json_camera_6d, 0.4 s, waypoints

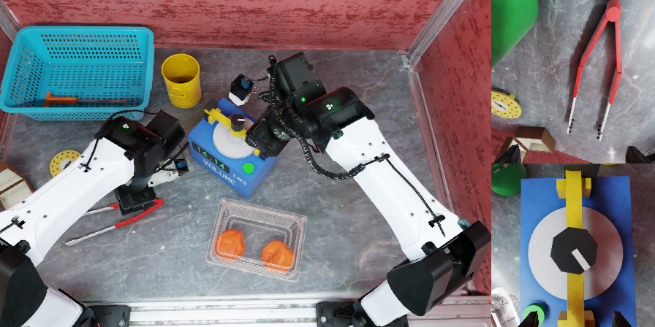R 24 -63 721, -44 6 89, 60 -73 34, 44. L -252 57 751, -41 31 86, 37 92 -16, 67. Camera 851, 6 -39 -92
{"right": {"position": [0.024, -0.063, 0.721], "rotation": [-0.670, -0.684, -0.289, 0.596, -0.728, 0.340], "gripper": 0.044}, "left": {"position": [-0.252, 0.057, 0.751], "rotation": [0.834, -0.252, 0.490, 0.370, 0.916, -0.158], "gripper": 0.067}}

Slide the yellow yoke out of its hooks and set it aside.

{"right": {"position": [0.024, -0.064, 0.721], "rotation": [-0.661, -0.693, -0.289, 0.606, -0.719, 0.339], "gripper": 0.045}, "left": {"position": [-0.262, 0.079, 0.771], "rotation": [0.857, -0.177, 0.484, 0.352, 0.887, -0.299], "gripper": 0.068}}
